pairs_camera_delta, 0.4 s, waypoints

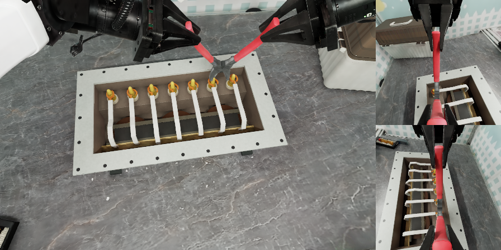R 131 -153 397, -85 17 50, -4 -96 26, 15. L 6 -147 397, 91 8 40, 3 97 -26, 15. Camera 565, 1 -42 -91

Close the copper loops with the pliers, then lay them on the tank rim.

R: position x=-3 y=+1 z=+12 rotation rx=-0.2 ry=-3.7 rz=+1.0 grip=-15 | L: position x=-10 y=+3 z=+4 rotation rx=+0.0 ry=+1.7 rz=+0.0 grip=-15
